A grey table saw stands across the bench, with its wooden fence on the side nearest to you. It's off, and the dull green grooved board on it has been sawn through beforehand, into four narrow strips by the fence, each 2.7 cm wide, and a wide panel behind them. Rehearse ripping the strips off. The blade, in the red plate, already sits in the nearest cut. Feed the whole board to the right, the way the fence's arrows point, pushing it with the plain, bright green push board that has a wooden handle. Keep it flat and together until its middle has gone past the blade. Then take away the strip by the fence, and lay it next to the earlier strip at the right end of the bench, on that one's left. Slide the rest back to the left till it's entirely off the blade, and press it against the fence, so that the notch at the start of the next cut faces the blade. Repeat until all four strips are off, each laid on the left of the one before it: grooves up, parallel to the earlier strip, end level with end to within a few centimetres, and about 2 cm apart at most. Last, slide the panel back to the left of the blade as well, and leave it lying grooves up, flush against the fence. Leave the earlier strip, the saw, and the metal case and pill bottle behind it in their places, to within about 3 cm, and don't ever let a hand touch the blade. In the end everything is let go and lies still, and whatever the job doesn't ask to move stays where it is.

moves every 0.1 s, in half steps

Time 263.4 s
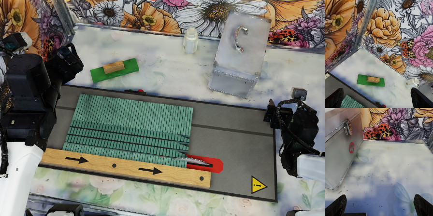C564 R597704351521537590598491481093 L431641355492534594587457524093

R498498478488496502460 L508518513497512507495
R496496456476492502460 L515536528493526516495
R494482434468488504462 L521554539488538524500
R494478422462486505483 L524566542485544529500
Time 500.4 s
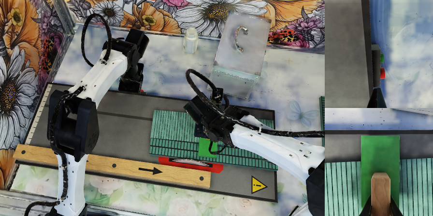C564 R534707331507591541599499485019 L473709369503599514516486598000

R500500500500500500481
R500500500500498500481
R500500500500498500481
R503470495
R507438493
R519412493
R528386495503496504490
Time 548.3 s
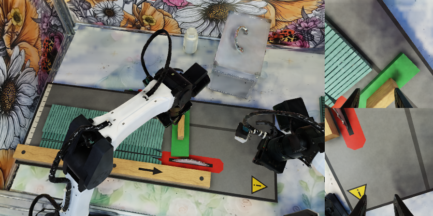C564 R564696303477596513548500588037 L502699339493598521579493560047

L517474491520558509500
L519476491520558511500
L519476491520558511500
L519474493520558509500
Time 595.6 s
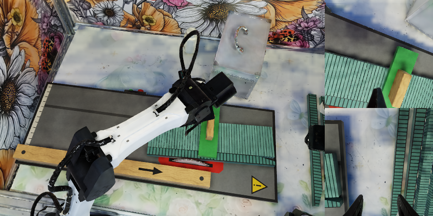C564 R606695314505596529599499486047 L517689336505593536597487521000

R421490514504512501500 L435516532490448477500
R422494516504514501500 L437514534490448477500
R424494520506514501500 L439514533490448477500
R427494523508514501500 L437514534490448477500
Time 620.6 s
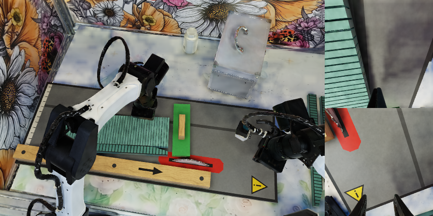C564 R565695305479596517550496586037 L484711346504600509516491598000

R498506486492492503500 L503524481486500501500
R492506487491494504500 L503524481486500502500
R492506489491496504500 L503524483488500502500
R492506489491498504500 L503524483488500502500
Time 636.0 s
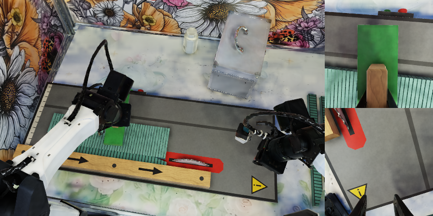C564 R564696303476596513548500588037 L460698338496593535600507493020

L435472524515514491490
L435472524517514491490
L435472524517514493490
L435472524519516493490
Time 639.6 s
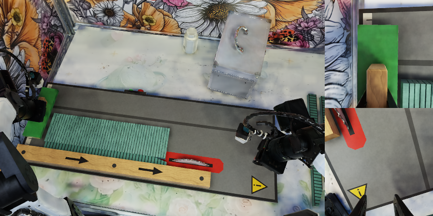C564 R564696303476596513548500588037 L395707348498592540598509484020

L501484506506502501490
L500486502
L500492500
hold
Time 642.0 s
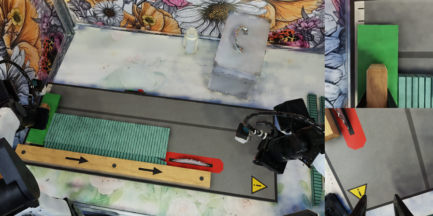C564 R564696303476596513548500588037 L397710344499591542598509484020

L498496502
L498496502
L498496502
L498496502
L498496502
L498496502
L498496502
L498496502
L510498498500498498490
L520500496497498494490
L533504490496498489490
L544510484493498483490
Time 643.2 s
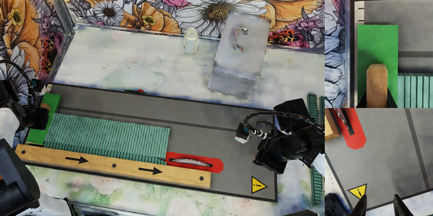C564 R564696303476596513548500588037 L397710344500591542598508484020

L553516478490498479490
L566520474487500474490
L579526467484500468490
L591530461481500465490
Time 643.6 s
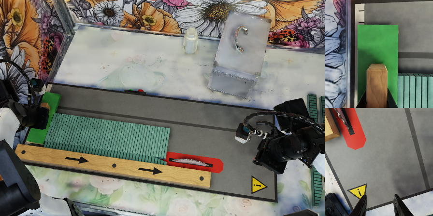C564 R564696303476596513548500588037 L398709344500590543598508485020

L596530460481498463490
L604534455479498463490
L607536452477498461490
L612540447476498460490
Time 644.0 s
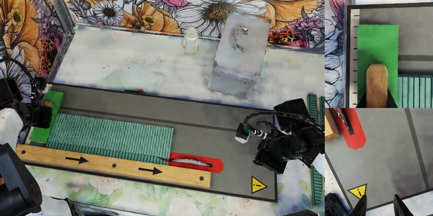C564 R564696303476596513548500588037 L401708345500590544599508485020

L620542444474496460490
L626544441474496460490
L629546440474496460490
L629548438473496460490
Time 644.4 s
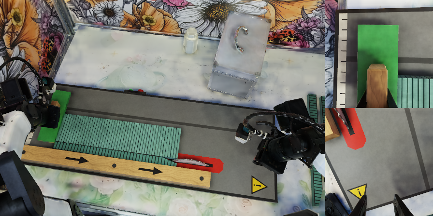C564 R564696303476596513548500588037 L408707344500589545599507485020

L625548437473498460490
L623546437473498462490
L623544437473498464490
L625544437473498464490
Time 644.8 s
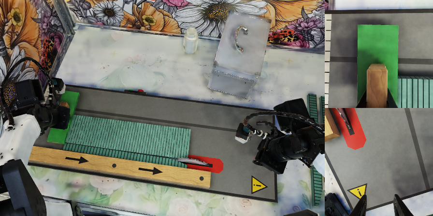C564 R564696303476596513548500588037 L416707343501589546599506486020

L629544438473498464490
L629544438473498464490
L629544438476500466490
L623544439476498468490
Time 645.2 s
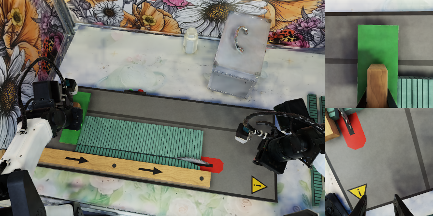C564 R564696303476596513548500588037 L426707342503589546599505485020

L621542440476498470490
L618540442476498470490
L614538445477500472490
L612536447479500471490
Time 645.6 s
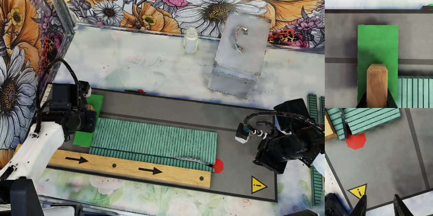C564 R564696303476596513548500588037 L437707340504589545599503485020

L609532452481500473490
L607530452483500475490
L608526456483498475490
L608526458485498474490
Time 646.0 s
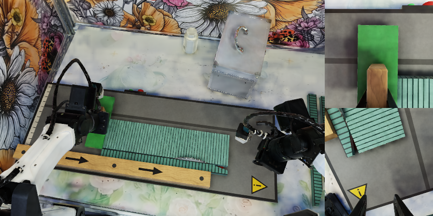C564 R564696303476596513548500588037 L447708339505589545599502485020

L607524462485498474490
L601524465485498474490
L598522470485498474490
L599520474486498476490
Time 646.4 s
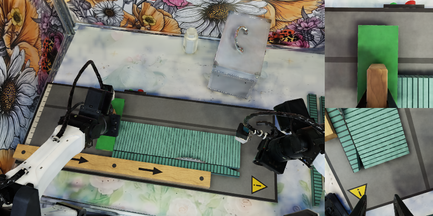C564 R564696303476596513548500588037 L455708337506589544599501485020

L602518478488498476490
L608514481487498474490
L609510482491498471490
L613508484491498471490
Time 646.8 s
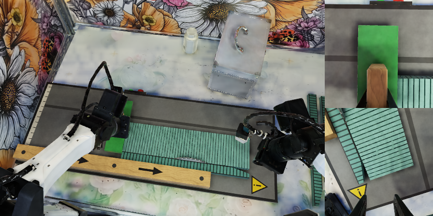C564 R564696303476596513548500588037 L462709335505590543599502486020

L613506484493500471490
L616502487493500471490
L608502491495498470490
L604500491495498470490
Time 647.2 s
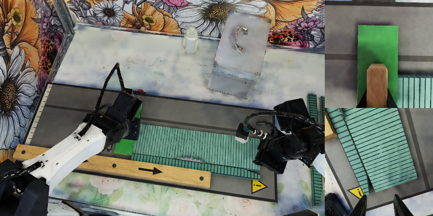C564 R564696303476596513548500588037 L470709334505591542599501486020

L603498494497498470490
L601496496499498470490
L603496498499498470490
L605494497501498469490
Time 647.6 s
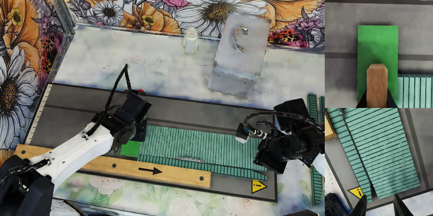C564 R564696303476596513548500588037 L474709333505591541599501486020

L608492499500498467490
L609492499500500467490
L610492501500500467490
L612490500502498465490
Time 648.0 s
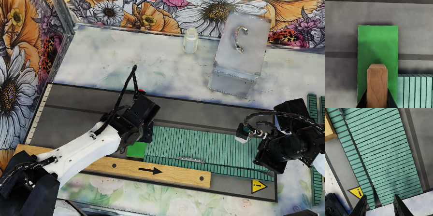C564 R564696303476596513548500588037 L479709332505591541599501486020

L612490500502498465490
L614490500502498465490
L606490501502500465490
L596488505502500465490
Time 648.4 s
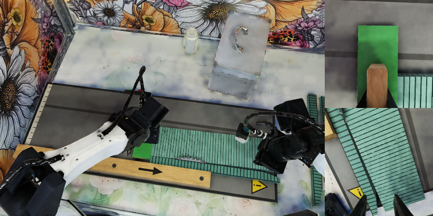C564 R564696303476596513548500588037 L483710331505591541599500487020

R482506499500494498500 L564494505502498475490
R463514499499486496500 L537500503503496483490
R438516493499476496500 L514504501503496491490
R425516491499472496500 L494508499502494498490
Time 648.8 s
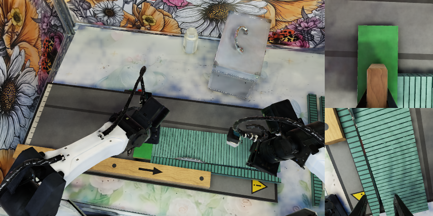C564 R558697301476597510538500592037 L484710331505591541599500487020

R419512490502470498500 L480506502502496500490
R424508493504472499500 L472504503500500500490
R441502500506480501500 L472504501
R456510504504486501500 L469506506501502506490
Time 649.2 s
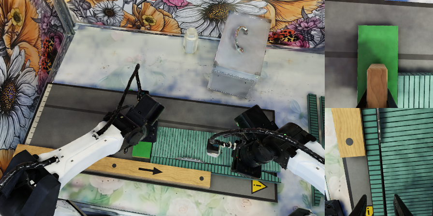C564 R546699299476597506522500598037 L483708331510591540599495486020

R468518502504490499500 L466512504502502510490
R472524501502492498500 L466516504500502512490
R475526498502492498500 L466514502500500512490
R481526497500494498500 L470514501500500512490
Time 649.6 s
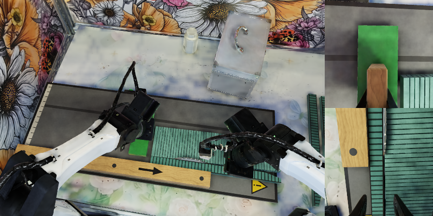C564 R542701299475597505516499599037 L480708333510591540599496485020

R491528496 L474510503502500512490
R499530494 L477506506502498510490
R503530493 L479502508504498509490
R503530493 L480498512504498509490
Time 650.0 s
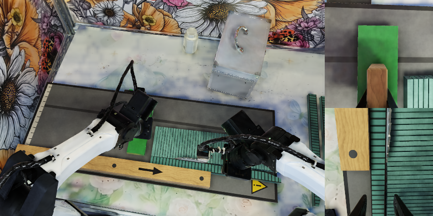C564 R541704298475597505515499599037 L479708333509591540599497484020

R501526494497500496500 L484496513503498508490
R501520496 L486496511503498508490
R501516496 L487496508503498508490
R503514495 L489500506503498508490
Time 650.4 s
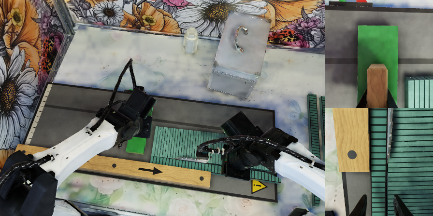C564 R541705298475597505515499599037 L479707334510591540599497484020

R503514495 L487500506503496508490
R503514493 L487500506503496508490
R503514493 L487500506503496508490
R503512495 L489500506503496508490
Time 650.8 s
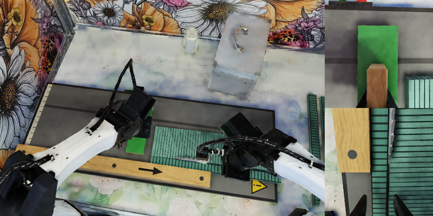C564 R541706298476597504515499599037 L478707334509591540599497484020

R502508498 L489500506503496508490
L491500506503498506490
L494502503
L496502503
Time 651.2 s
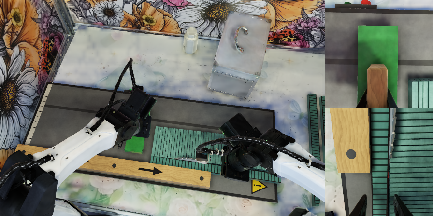C564 R541707297477597504515499599037 L477707335507591541599500485020

hold
hold
hold
hold
R522494488498498502523
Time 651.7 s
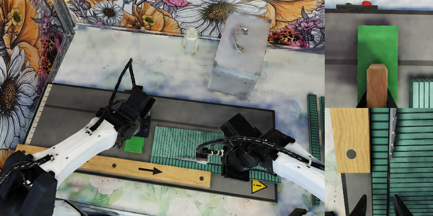C564 R541707297477597504515500599042 L477707335506591541599500485020

R545488478498496502523
R566484470496494503513
R573478466497492505500
R575484464496490503500
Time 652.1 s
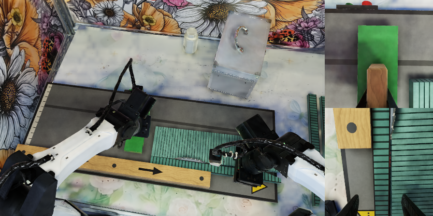C564 R551705295477597505517499599059 L477707335506591541599500485020

R576490458494488503500
R578490458494488501500
R578490458494488501500
R577492456492486501500
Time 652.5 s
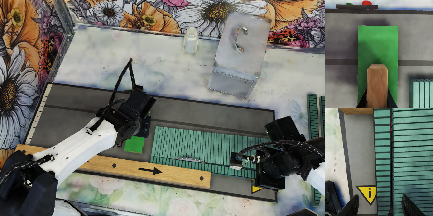C564 R564704292477597505518500598059 L477707335506591541599500485020

R575494454490484502500
R569494455491484504500
R556492459493482505500
R540490464495482505500
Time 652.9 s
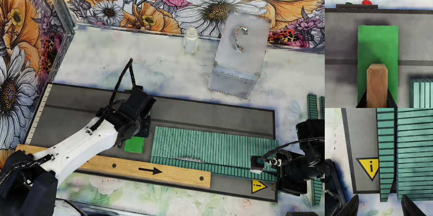C564 R577704289478598502519502598059 L477707335506591541599500485020

R527498469497484505500
R520502476497490505500
R517508481497494505500
R511506482497496505500
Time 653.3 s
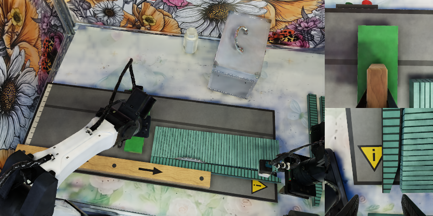C564 R582705287478598501517503599059 L477707335506591541599500485020

R503508485497494505500
R498512490499496504500
R497514492
R497516494
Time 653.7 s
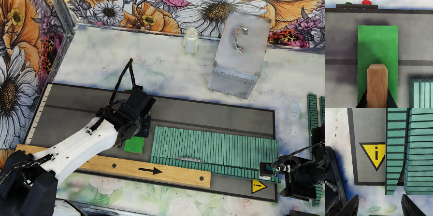C564 R582708286478597500516504599059 L477707335506591541599500485020

R498512498
R498506498
hold
R495498497
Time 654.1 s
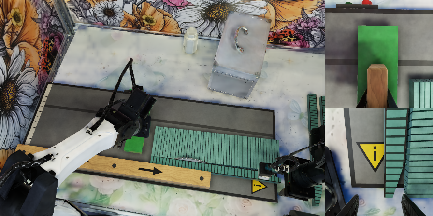C564 R582709286478597500516503599059 L477707335506591541599500485020

R495498495
R495498493
R495498493
R495498493
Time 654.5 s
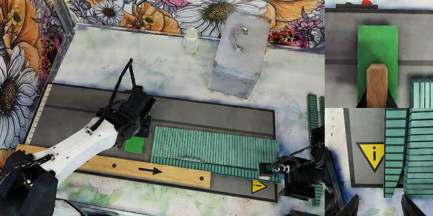C564 R582709286477597501515503599059 L477707335506591541599500485020

R497498492
R497498494
R499498496
hold
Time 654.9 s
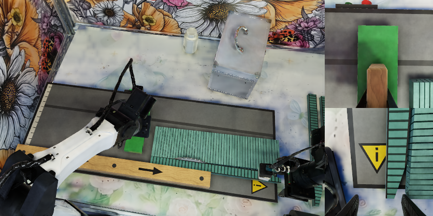C564 R582709286476597500515504599059 L477707335506591541599500485020

hold
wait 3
R499510504
R499520508
R499530506
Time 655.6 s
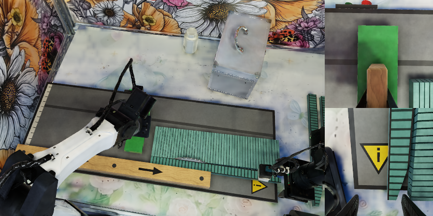C564 R582710285476597499515505599059 L477707335506591541599500485020

R499532506
R499524508
R500512510
R502506520506500499500
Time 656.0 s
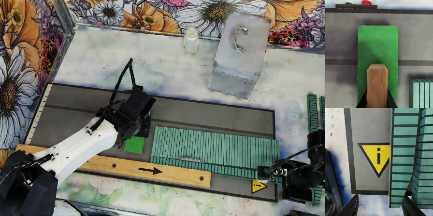C564 R582713285476597499515504599059 L477707335506591541599500485020

R503504528510500498500
R507502539516500497500
R509498551522500496500
R511496559526500495500
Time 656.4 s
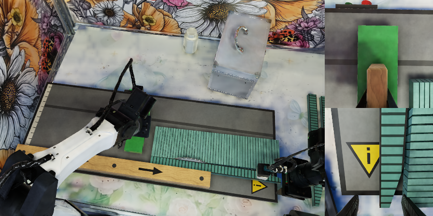C564 R582713288477597504515500599059 L477707335506591541599500485020

R512492565528500495500
R512492567529500493500
R513490575533500492500
R515488581535500492500
R518488588539500491500
R518488588539500491500
R516488580535500492500
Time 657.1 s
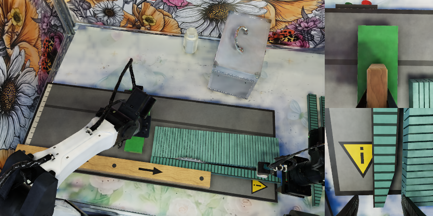C564 R583713290477597507515496599059 L477707335506591541599500485020

R510492557524500496500
R506498535514500498500
R500500512504500499500
R496504487492500501500
R495480485490502502500
R495454485490502502500
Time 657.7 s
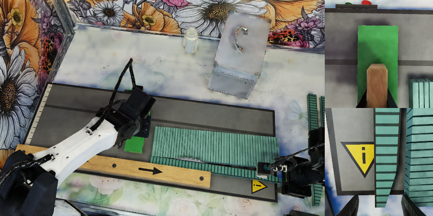C564 R582713289477597505515499599059 L477707335506591541599500485020

R483432497496504501477
R474422511502506500477
R449446519504506501488
R434470526504510501500
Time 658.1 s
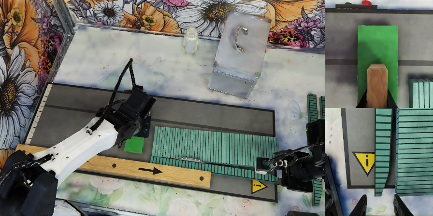C564 R577703290477597506512497599037 L477707335506591541599500485020

R424492528500512500500
R423498534500516500500
R424496542502518500500
R423492546506518499500
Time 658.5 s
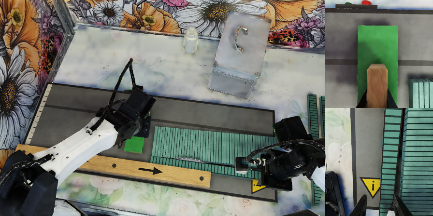C564 R564704291476597501511502599037 L477707335506591541599500485020

R419488549510516500500
R415488550512516500500
R413488548511516502500
R417488547511514504500
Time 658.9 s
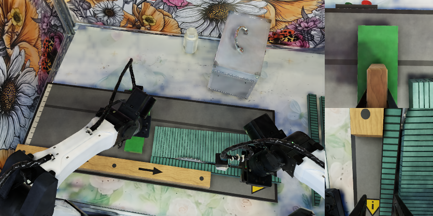C564 R552703293477597500511503599037 L477707335506591541599500485020

R433488545511514504500
R442494541511510504500
R449498536511508504500
R453502535511504504500
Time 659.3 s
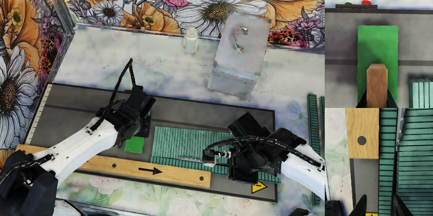C564 R545704294477597500513503599037 L477707335506591541599500485020

R463498533513504504500
R473500531513504504500
R480502526511504502500
R486508523508504501500
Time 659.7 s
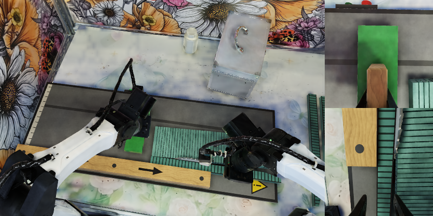C564 R542705295476597501514502599037 L477707335506591541599500485020

R489514518506504499500
R491518516506504499500
R494522511506502499500
R494518511506502499500
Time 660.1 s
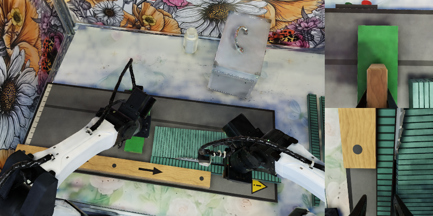C564 R543707295476597501514502599037 L477707335506591541599500485020

R492512514506502499500
R489506516508502501500
R489506516508502501500
R491506516506502499500
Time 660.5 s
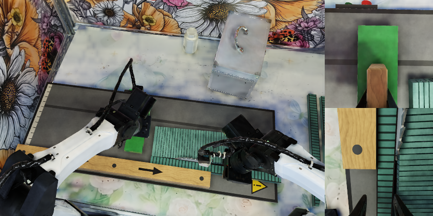C564 R542707295476597501514502599037 L477707335506591541599500485020

R493506516506502499500
R494504513
R494500511
R497498507
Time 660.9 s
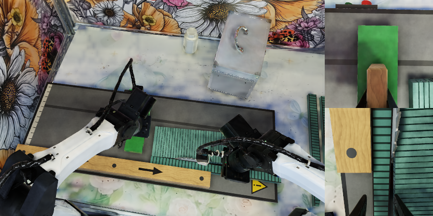C564 R542708297477597504515500599037 L477707335506591541599500485020

hold
hold
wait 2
R500500500500500500493
R500500500500500500493
